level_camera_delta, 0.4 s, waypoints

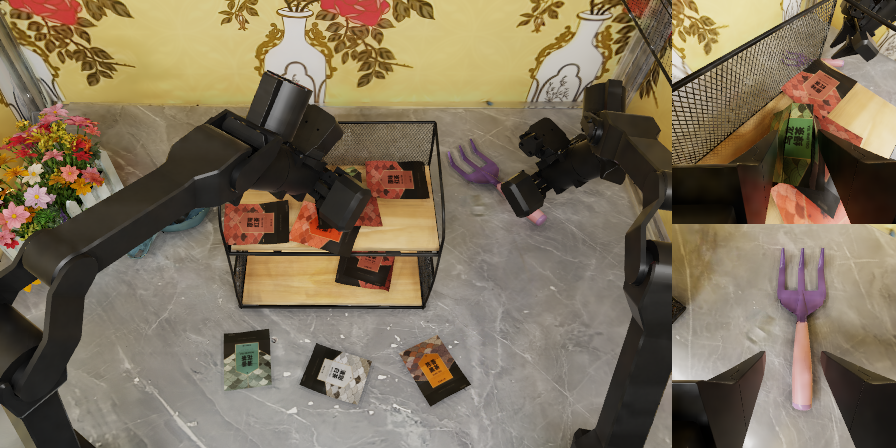R 325 743 604, -32 87 38, 80 3 61, 50. L 1 604 501, 53 71 47, 70 -5 -71, 32. Camera 812, 1 82 58, 100 -1 0

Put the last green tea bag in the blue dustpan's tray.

R500500500500500500501 L500490500500500500468
